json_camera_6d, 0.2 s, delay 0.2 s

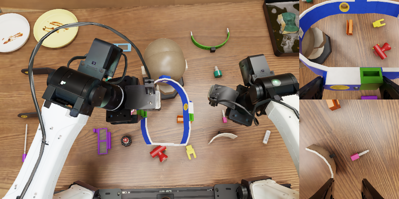R 245 37 763, -12 25 96, 35 -89 27, 30. L -28 15 638, 51 18 84, 1 98 -22, 60. Camera 888, -3 -33 -94
{"right": {"position": [0.245, 0.037, 0.763], "rotation": [-0.927, -0.373, -0.019, 0.355, -0.894, 0.273], "gripper": 0.030}, "left": {"position": [-0.028, 0.015, 0.638], "rotation": [0.861, -0.116, -0.495, 0.007, 0.976, -0.217], "gripper": 0.060}}

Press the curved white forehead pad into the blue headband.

{"right": {"position": [0.259, 0.080, 0.793], "rotation": [-0.983, -0.177, 0.050, 0.184, -0.933, 0.310], "gripper": 0.030}, "left": {"position": [-0.028, 0.015, 0.638], "rotation": [0.861, -0.117, -0.495, 0.007, 0.976, -0.218], "gripper": 0.019}}
